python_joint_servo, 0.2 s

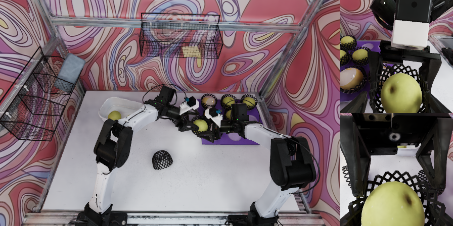R joints 7 102 61 -7 -62 -43, 380 -108 152, 20 91 -36, 97 -22 -2, 89. L joints -29 124 100 -21 61 38, 392 -81 187, -11 -93 -34, -99 10 6, 79. Camera -121 54 886, 62 -2 -78, 1 -100 3
right.servo_j([0.126, 1.788, 1.069, -0.126, -1.082, -0.758])
right.gripper.move(0.089)
left.servo_j([-0.508, 2.169, 1.741, -0.359, 1.062, 0.661])
left.gripper.move(0.079)

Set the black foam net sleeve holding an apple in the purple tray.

right.servo_j([0.094, 1.756, 1.062, -0.130, -1.064, -0.742])
right.gripper.move(0.078)
left.servo_j([-0.442, 2.038, 1.672, -0.484, 1.030, 0.736])
left.gripper.move(0.080)
